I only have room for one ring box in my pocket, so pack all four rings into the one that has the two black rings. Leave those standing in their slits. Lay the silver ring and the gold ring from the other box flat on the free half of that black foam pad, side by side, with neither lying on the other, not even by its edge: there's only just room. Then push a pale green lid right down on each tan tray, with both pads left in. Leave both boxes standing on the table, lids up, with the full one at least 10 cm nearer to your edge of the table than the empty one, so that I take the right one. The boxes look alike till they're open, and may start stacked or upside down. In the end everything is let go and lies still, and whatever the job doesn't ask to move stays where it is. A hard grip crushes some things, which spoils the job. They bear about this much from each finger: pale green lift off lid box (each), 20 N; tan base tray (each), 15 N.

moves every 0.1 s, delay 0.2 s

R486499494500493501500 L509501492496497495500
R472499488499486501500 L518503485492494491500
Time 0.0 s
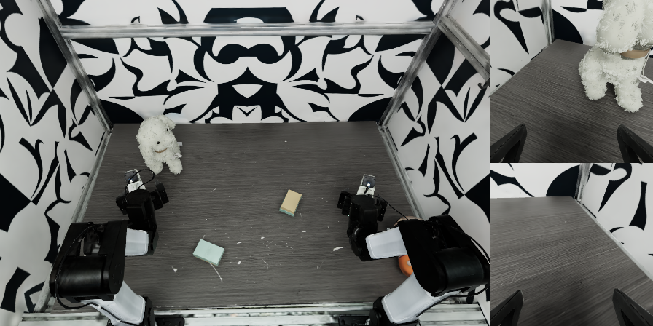C553 R604702382540536584592486463091 L420697379463533587591493541091

R472497488500486501500 L517501484492494491500
R465492489502483501500 L517499481491491489500
R462491488502481502500 L515503478489488488500
R467492489502483502500 L510503482490488490500
R465490489502482502500 L514503479489489489500
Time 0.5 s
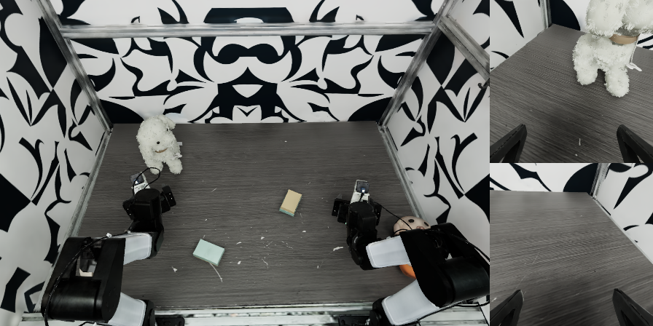C553 R593704376525539588597486479091 L427698373464546581588488546091

R462491488501481502500 L514505476487487488500
R467494488501483501500 L511503479490488490500
R465495486500482501500 L515501478490488489495
R462497484500480501500 L514503474488487489495
R467496487500483501500 L511501478490488491494
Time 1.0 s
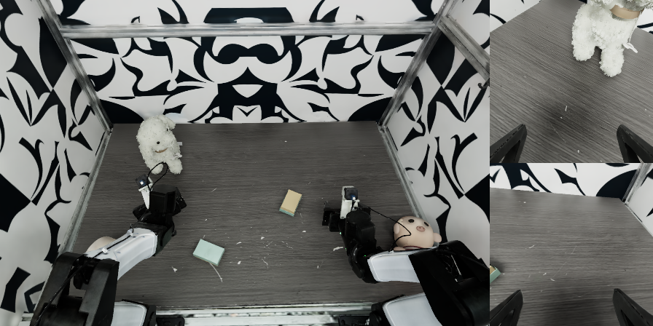C553 R581702372506539592599489498091 L435699368465560572582483554090

R464495486501482502500 L514499476490488490500
R462495484500481502500 L514500474489487489500
R467496485500483501500 L512498477491489491500
R465495484501482501500 L514498476490488490500
R463496483500480501500 L517500473488488489500
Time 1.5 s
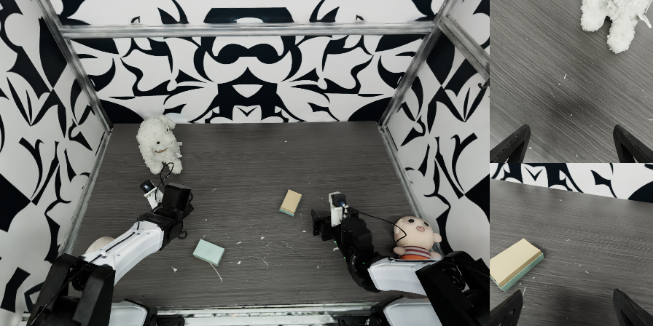C553 R567701367485540591598491520091 L443701361468574559574480565083

R468497485500483501500 L516500478490490490500
R465495484501482502500 L518502476488490489500
R462495482501480502500 L519506472486489488500
R467495484501483502500 L517505476487491490500
R465494484501482502500 L519504474487491489500
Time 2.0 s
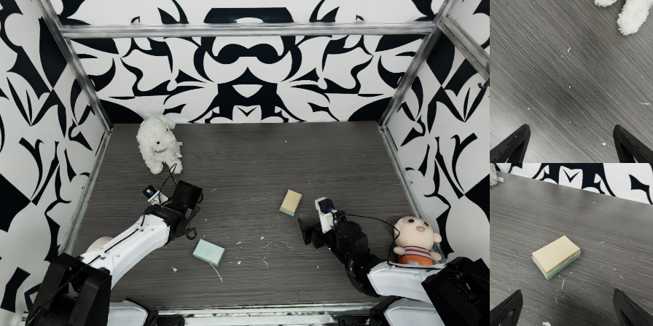C553 R554701361466540585591493540091 L450701355472583548563478575083

R462493483501480503500 L520505472486490488500
R466493486501483502500 L518504476488492490500
R463492486501481503500 L520503474487491489500
R458488486502480503500 L521503472485490488500
R463487489503483504500 L518502476487492491500
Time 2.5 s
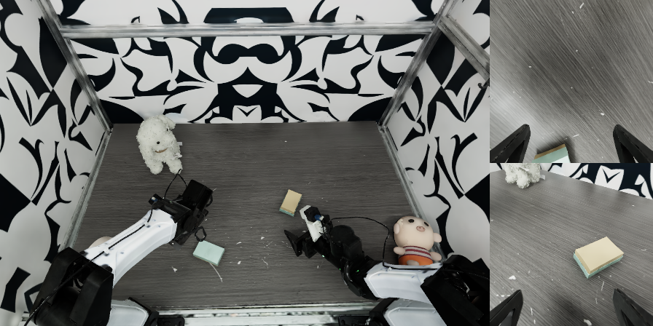C553 R542702354448542574580495559091 L458703347482592534553480583083

R460485488503481504500 L520503475486491490500
R458485486503480505500 L522503472485490489500
R462483489504482505500 L518502475487492491500
R461483488504482505500 L519501475487492490495
R463483489504482506500 L518501476487492490495
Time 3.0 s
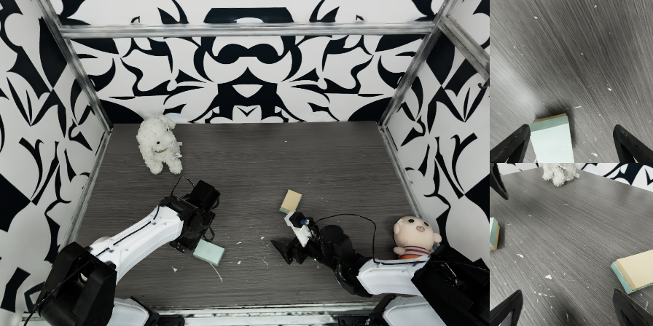C553 R529703347433543560566498575091 L466704341493598521542484589083

R462483488504482506500 L519501476487492490494
R471483492504487506500 L513500481490494494494
R475482493505488505500 L507499486493496497494
R477483495505489505500 L502499491495497499494
R477484495504490505500 L500498493496498500500
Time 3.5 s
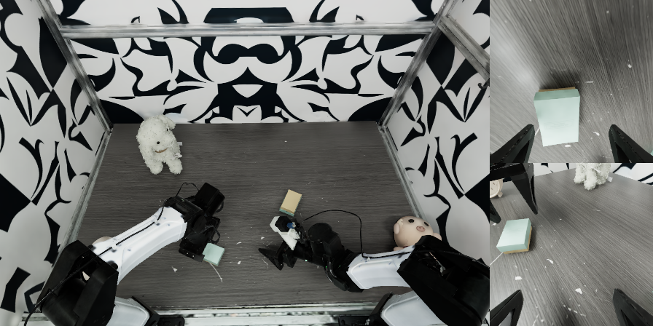C553 R518703342422543546551501586091 L473705335504599511533489594073

R478486495504490505500 L499498493496499501500
R480485495504491505500 L498498494496499501500
R481485497504492505500 L498499495497500502500
R482484497504493505500 L498500496
R482485497504493505500 L499500497
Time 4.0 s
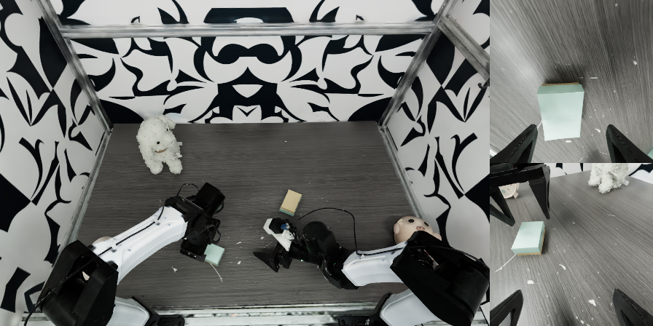C553 R513702339418542538543501590091 L473705334506600508531491594069

R484485497504493504500
R487486499504495504500
R489486500504496504500
R491488500503497504500
R491489500503497503500
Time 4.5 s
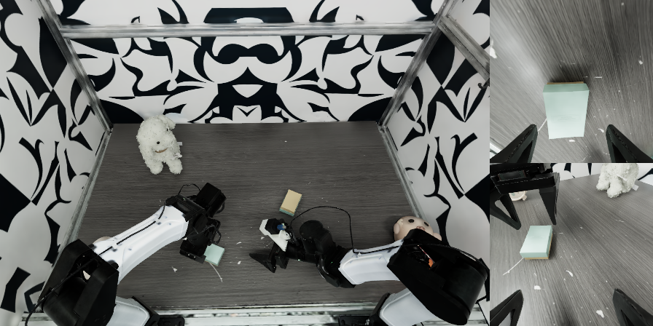C553 R510701338415541535538502592091 L473704333504600506532493595069

R491488501504497503500
R492489501503498503500
R495493501502499502500
R498497500
hold
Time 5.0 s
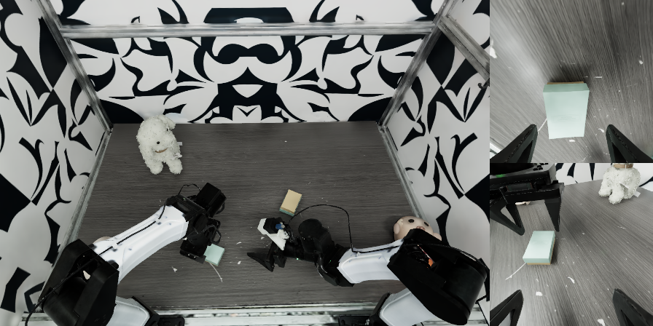C553 R508699338414538534536500593091 L473705333504600506532493595069

hold
hold
L502507498498500501500
L505512495496501503500
L506515494495501503500
L506512495496501502500
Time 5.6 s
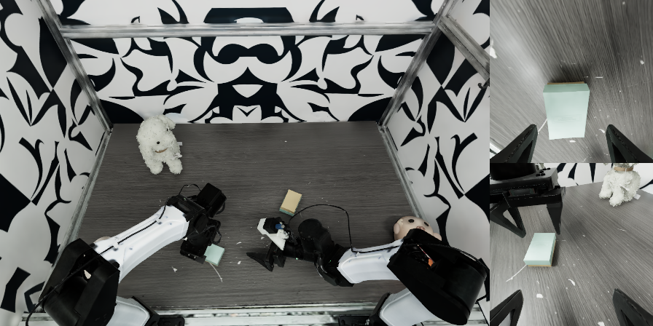C553 R508698338413537533536500593091 L473705332503600505532494594069

L504509499498500501500
L503508500499500501500
L503508500499499501500
L502508501498499501500
L501508501
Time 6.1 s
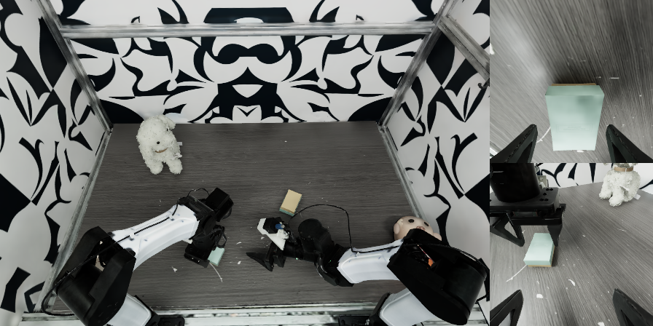C553 R508698338413537533536500593091 L475710330499600499534502594069

L500509501498499501500
L500506501
L500504501
L500501501500499500495
L500500501500499499495
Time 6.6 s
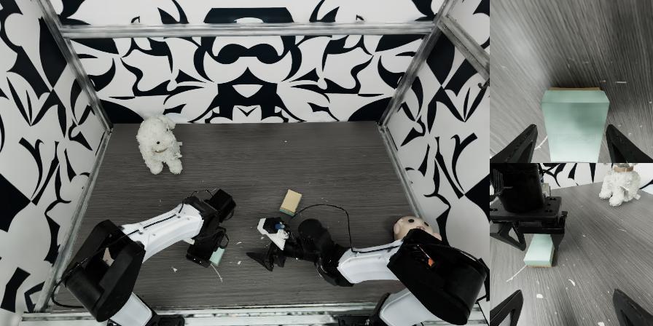C553 R508698338413537533536500593091 L475713330497600496534504594069

L500500501500499499494
L500501500500499500494
L500501500500500500494
L500501500500500500494
L499501500500500500494
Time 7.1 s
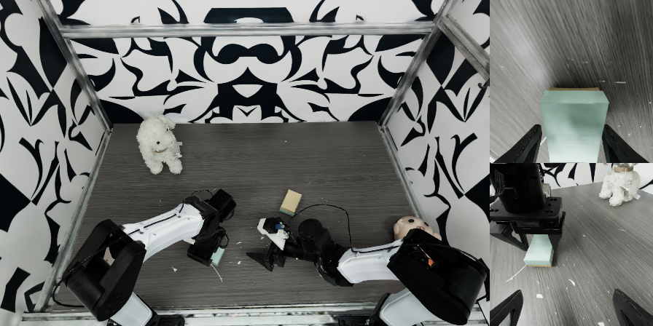C553 R508698338413537533536500593091 L476713331498600496534504594059

L499501500500500500494
L499501499500500500494
hold
hold
hold
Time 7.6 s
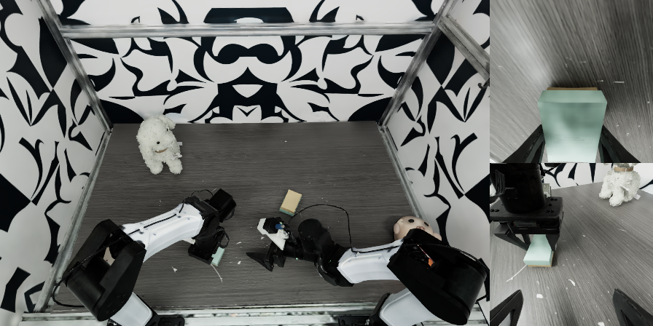C553 R508698338413537533536500593091 L476713331498600497534504594050

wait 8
L500491500
L500482501
L501468501
L503454503
L506457506502507497500
L506468505502513496500
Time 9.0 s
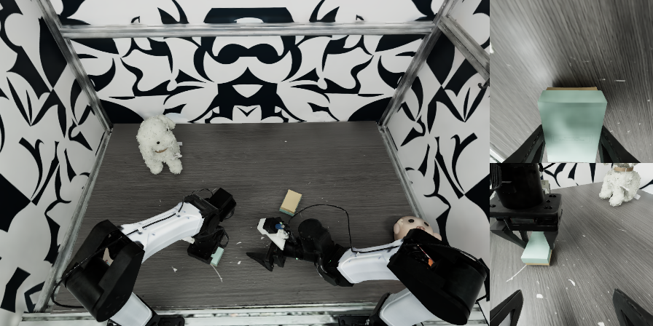C553 R508698338413537533536500593091 L476710331497600496534505594050

L504482501501520496500
L507487501500524495500
L510487504502526493500
L512487507503527492500
L514487509504527491500
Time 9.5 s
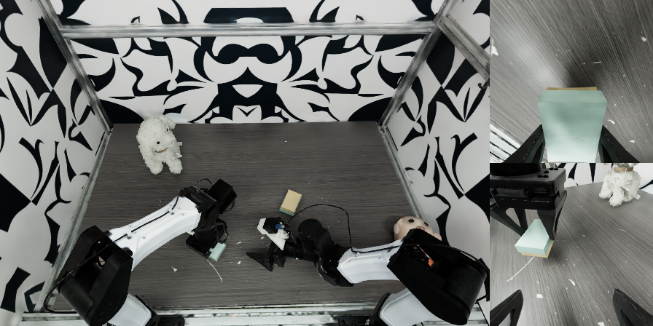C553 R508698338413537533536500593091 L477703332500600497549503587050

L516487511505527490500
L517486513505527489500
L518487514505528489500
L518487514506528489500
L519488515506528489500
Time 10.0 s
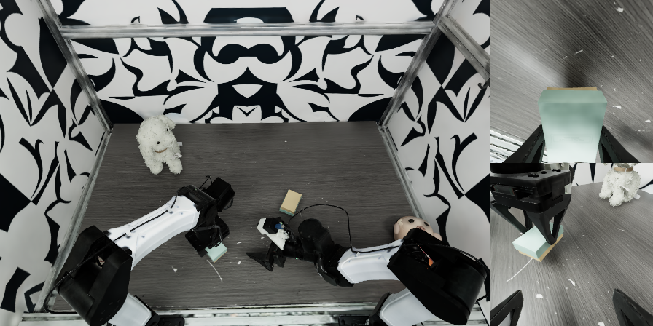C553 R508698338413537533536500593091 L479703334505600497575498566050

L519489514505528489500
L519489515505528489500
L519491515505528489500
L519491514505528489500
L519491514505528489500
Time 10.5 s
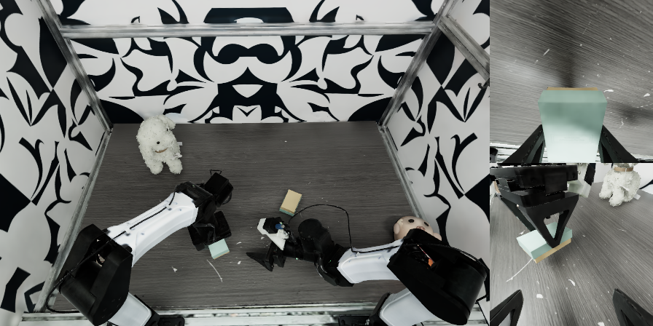C553 R508698338413537533536500593091 L482702337512599497590490542050

L520490514505529489500
L520490514505529489500
L519491514505528489500
L519491513504528489500
L518491512504528489500
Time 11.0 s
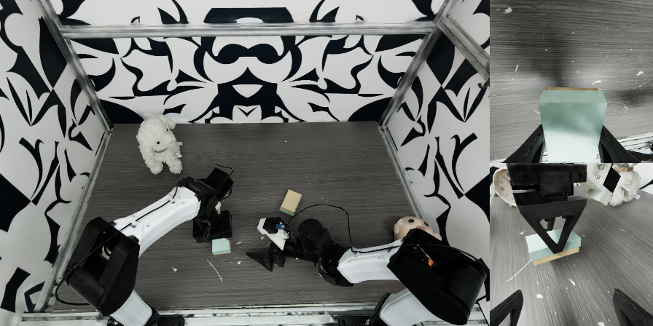C553 R508698338413537533536500593091 L486702340519598494598482512050

L519490512504528489500
L517490510504528489500
R496502502 L514491508503521491500
R493504503 L511491506502514492500
R491506504 L509492505501508494500
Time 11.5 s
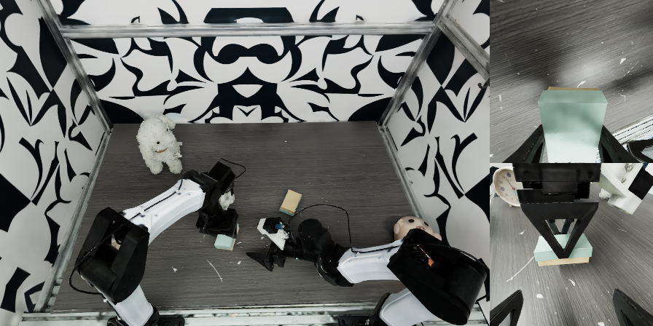C553 R507698338413537533536500593091 L490702343524597490595474481050

R491504504 L509491505501505495500
R491501504 L509491506501503495500
R491499505502500503500 L509492506501502495500
R491498505502500503500 L508493505500501496500
R493498505502500503500 L505496503
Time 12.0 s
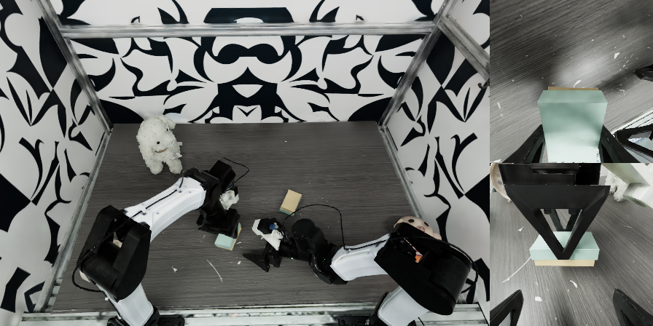C553 R504702338414540532535501594091 L491701344526596489592472473050

R495496503502500503500 L502499501
R497495502502501503500
R498495502
R498496501
R499497502
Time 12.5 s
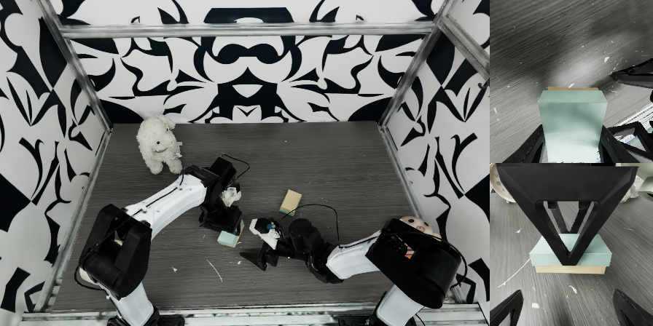C553 R503702339414539532535500594091 L493700345529595489591469472050

R499498501
hold
hold
hold
hold
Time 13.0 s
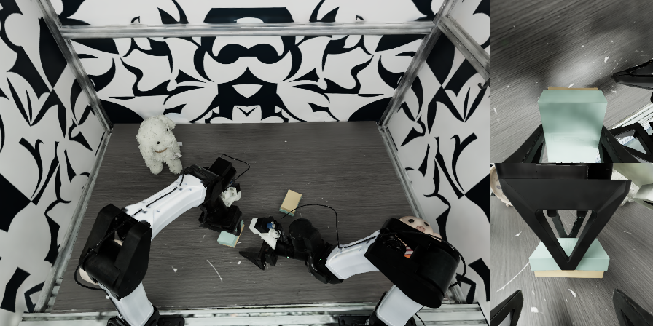C553 R502701340413536533536500593091 L493700345529595489591469472050

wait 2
R496504502499501496500
R492505504499502494500
R490506505499502493500
R492508505499502494500
R495513504499501494500
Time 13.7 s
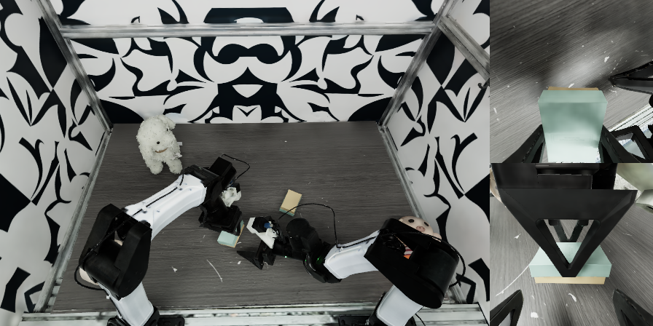C553 R499700341414537534536499593091 L493700345529595489591469472050

R496514504498501495500
R497510503499500496500
R495506503
R494505503
R494506502
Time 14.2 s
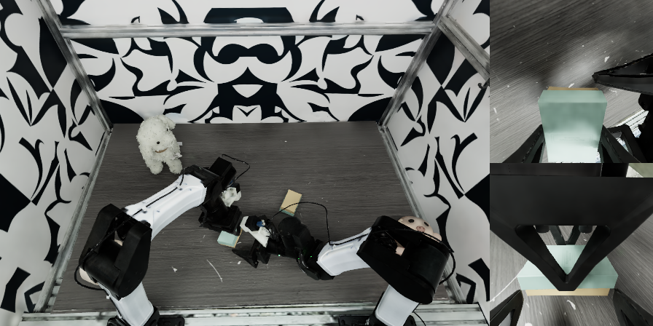C553 R497703342415540535537499593091 L493700345529595489591469472050

R497505501
R499503501
hold
hold
R500501501500500499495
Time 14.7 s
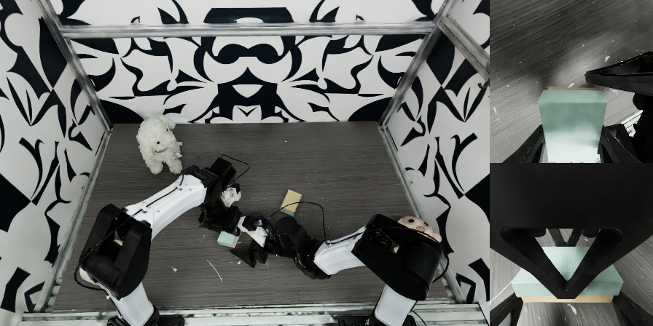C553 R496704342416541534537498593091 L493700345529595488591469472050

R500501501500500499495
R501502500500500498495
R501502500500500498495
R501501500500500499495
R500500500500500500495
R500499500500500500495
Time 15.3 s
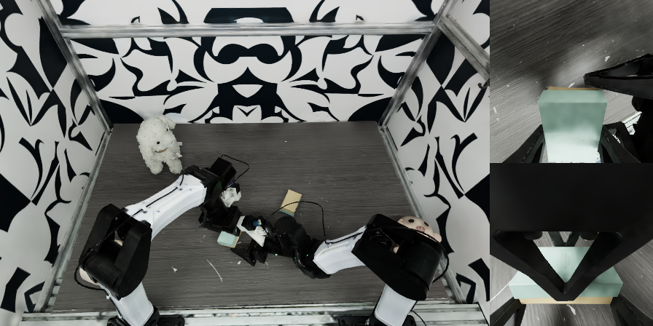C553 R496705342416542535537498593082 L493700345529595488591469472050

R500499500500500500495
R500499500500500500495
R499498500501500501495
R500498500
R500498501
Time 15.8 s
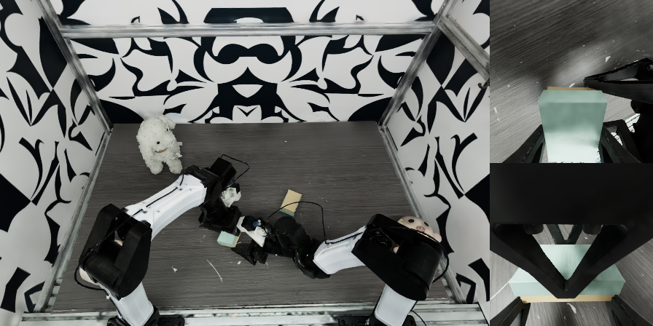C553 R496705342416543534537498593075 L493700345529595489591469472050

R500498500
R500498500
R500498501
R500498500
R500498500
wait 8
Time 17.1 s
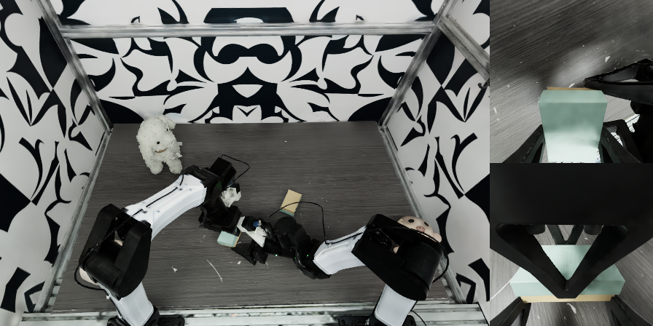C553 R496705342416542535537498593075 L493700345529595489591469472050

L498494501
L496488502
L494483502
L493478503
R501502500 L490469504
R502505499498500497500 L487461505
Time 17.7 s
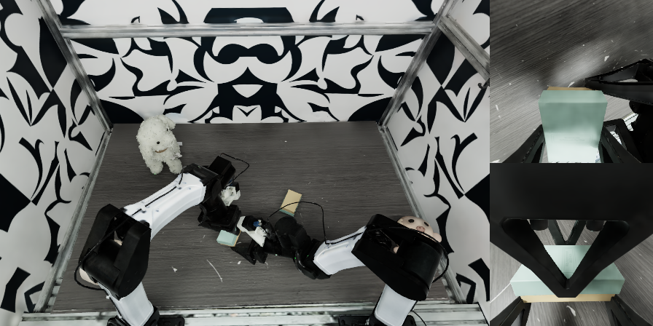C553 R496703342415540535537497593075 L492698345529595488591469473050

R502508499497500496500 L489467504
R502508499497500497500 L492477501
R501505499498500498500 L497489498
L499493499502503500500
L501493501503503499500
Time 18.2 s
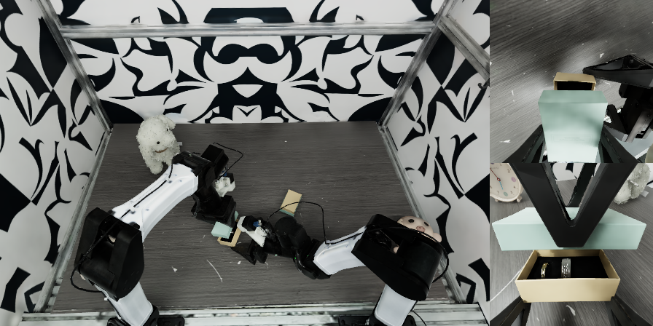C553 R496704342416541535537497593075 L489690346529595487592469475050

L501493502503502499500
R499498501 L501493503503502499500
R499497501 L501494503503501499500
R499497501 L501496503
R499497501 L501498501
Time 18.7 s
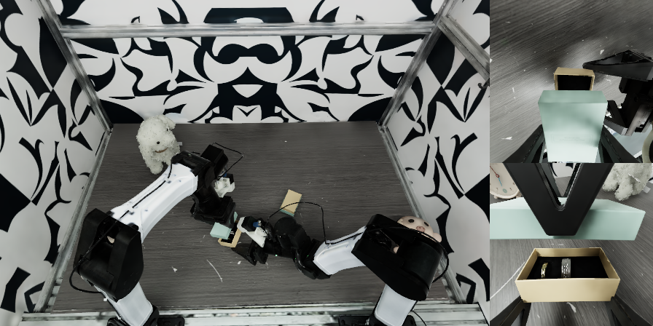C553 R496705342416543535537498593075 L488689346529595488591469473050

R499497501
R499498501
R499498501
R499498501
hold
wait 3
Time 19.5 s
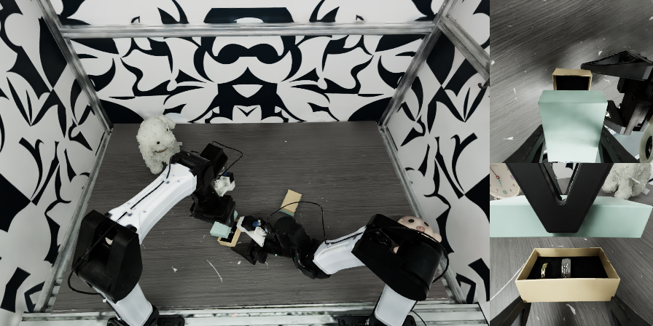C553 R496705342416542535537497593075 L488688346529595489591469472050

R500502508500507501500 L494507513502506503500
R501504515500515501500 L488514525504513506500
R500504514500514502500 L490514523503512506500
R499506517500517502500 L485523525502515509500
R500506521501520503500 L483526525503518510500
R500504518501517503500 L486521520502515508500
R501504519501519503500 L484523523503517509500
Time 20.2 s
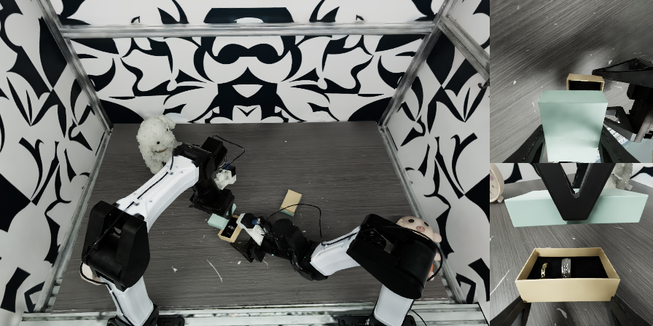C553 R496706347422542546550497587075 L487690355524597493588475460050

R502503522501521504500 L483525527504519510500
R501503518501517504500 L486521523502516508500
R502505519501519503500 L484525525502517509500
R504507520501522503500 L482526527503519510500
R502505516501517503500 L486522522502515508500
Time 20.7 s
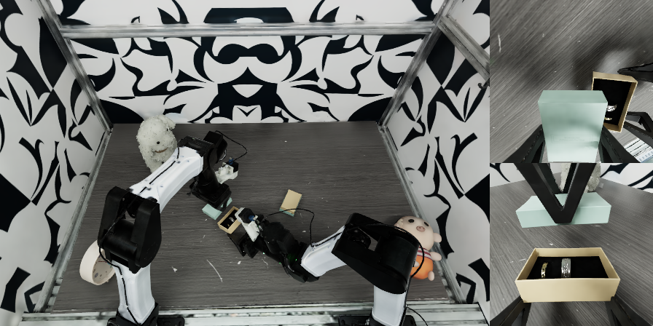C553 R497708355434540563568497573075 L482696366513599496580488441050

R503511514501515503500 L484525525503517509500
R506515512501514502500 L484525527503518509500
R504514510501511502500 L486522524503515508500
R502516505501507502500 L489528517501511506500
R501515503501504502500 L491531510500508505500
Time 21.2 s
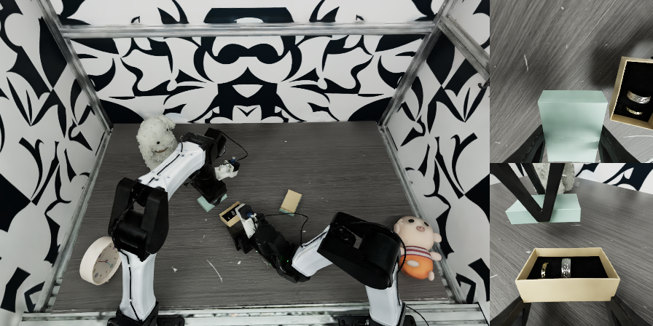C553 R497711360444539574579497561075 L478700375504600501569498428050

R500516501501503502500 L494533506499507504500
R500512500 L494532503497505504500
R500506500 L494532499496503503500
R499502499 L495530497496502502500
R500503499 L495529495496501502500
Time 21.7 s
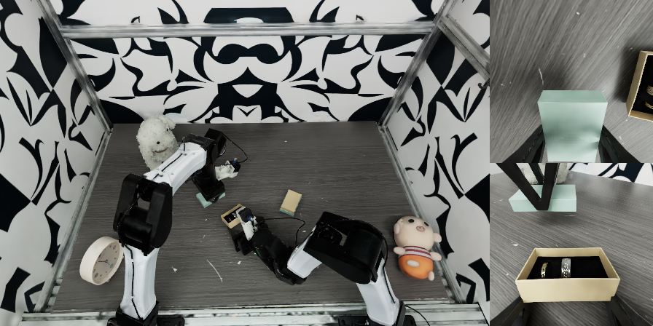C553 R498716361447539576582497558075 L477705379500600505562503422050

R500504499 L496529495496500502500
R500505499 L496528495495500502500
R500504498 L496529495495500502500
R500502499 L496529494495500502500
R501502499 L496526493495500502500
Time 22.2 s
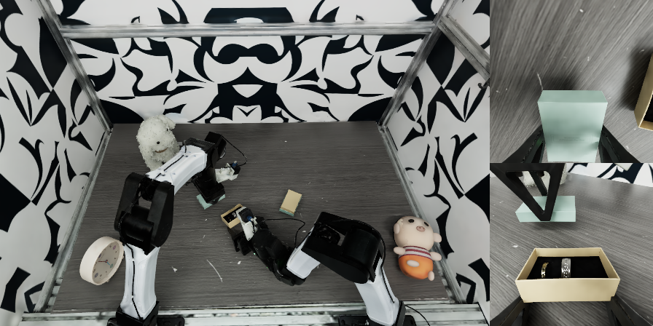C553 R498716361448537577582498557075 L477709380500600506561504421050

R501502500 L496523493495500502500
R501502500 L496520493495500502500
R501502500 L496520493495500502500
R501502500 L495520492494500502500
R501502500 L496517492495500502500
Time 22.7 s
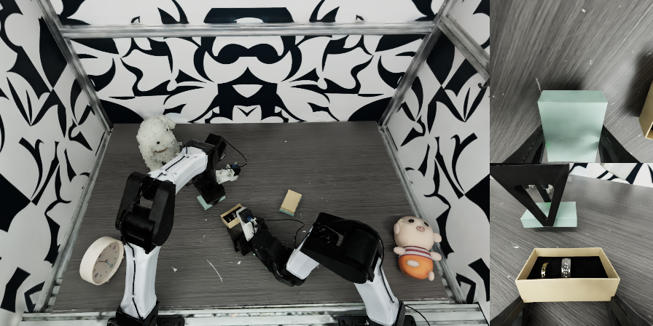C553 R498716361447537577582499557075 L477711380500600506561504421050

R501502500 L497510495497500501500
R501502500 L499502498
R501502500 L499500500
R501502500
R501502500
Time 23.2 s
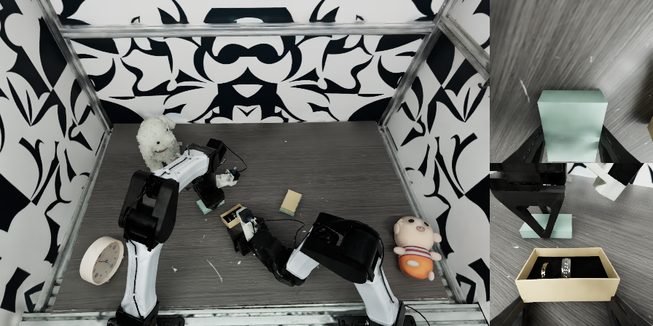C553 R498716361447537577582499557075 L476716379499600502561502421050

R501502500
R501502500
R501502499
R501502499
R501502500
hold
hold
R501502500
R501502500
hold
hold
R501502499
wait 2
R501502499500500499516 L499500499500500500518
R501501499500500500516 L499500499499500500518
R501501499500500499510 L500498500500500500511
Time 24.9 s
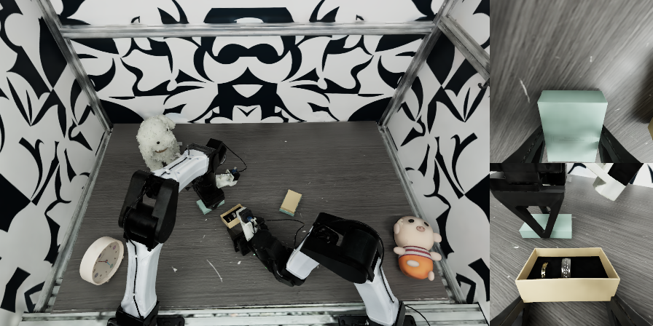C553 R498716361447536577582499557080 L476716379499600502561502421057

L502496502
L503496502
L503496502
R506492491 L503485502
R512482484 L502473502
R518472476 L504469500500498497500
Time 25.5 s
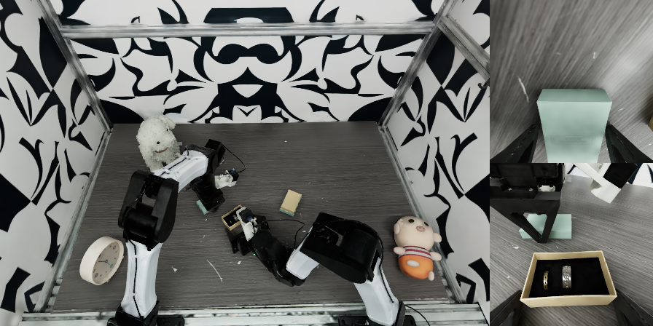C553 R498716361448536577582499557090 L475716379499600501561502421067

R517461473 L505469497499496495500
R509462482502500503500 L505475495498496494500
R511459486501500504500 L508477495498493489500
R517461487499500503500 L509477496498489484500
R517467489 L508479497498490485500
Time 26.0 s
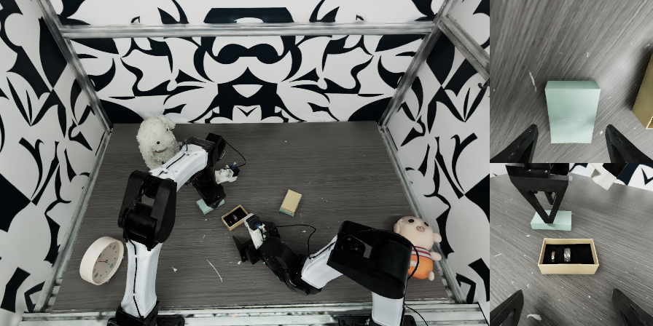C553 R504710352448540576581496558090 L476711379500600499562499422067

R514473498495498498500 L510480497498488482500
R513486505490495492500 L514481495497487479500
R517494512486492486500 L517481494496485476500
R515492518485490486500 L517481494496484475500
R513493517484488485500 L519481496496484474507
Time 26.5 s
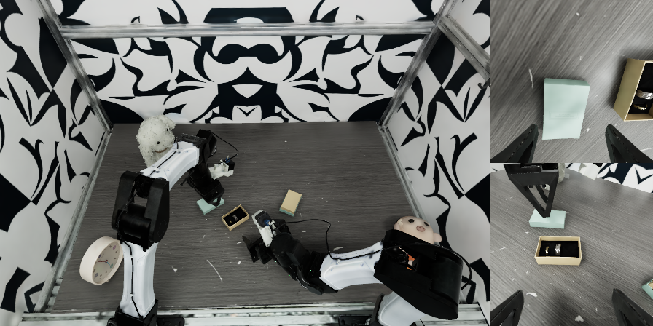C553 R512703351451548573580493559090 L477707378517598495570484431067

R513498513483486484500 L521481497496484473507
R515498511483485483500 L521480498496484473500
R516497511483485484500 L521480499497484473500
R516499511482485484500 L521478499497484472500
R517503510481485483500 L521477500498484472500
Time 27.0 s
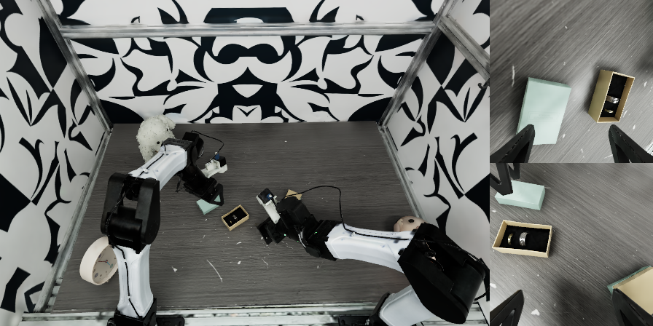C553 R521704362459570558574488566090 L479706375543590493576460448074

R518505509481485482500 L521476502498484472500
R519503509481486482500 L520475503498484472500
R520501509481486483500 L520474504498484472507
R522499509481487483500 L519474504498484472507
R523499509481487483500 L519473504499484472500
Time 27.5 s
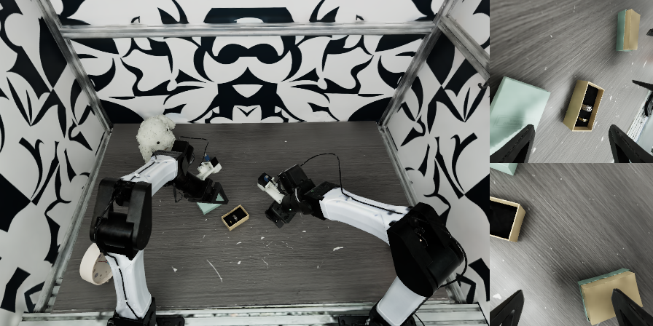C553 R529708371475590535560487579090 L483704373568574499570435470077

R524499508481487483500 L518472505500485472500
R524499507481488483500 L517471507500485472500
R525498505482489484500 L516470509501486473500
R521497500485492487500 L513471510503490478500
R516495494489495491500 L512469509503490477500
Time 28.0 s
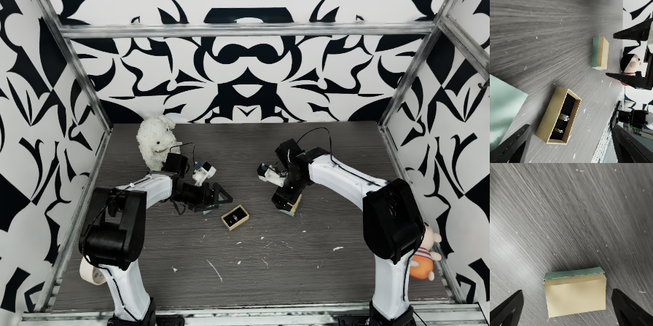C553 R536710379490598516548491587090 L487704370582556509557419488080

R510493490493497495500 L513468508503489476500
R505492491496498498500 L513469504502487474500
R502491496 L514466505503487473500
R500491498 L511464508506491479500
R499491500 L512464508507492480500
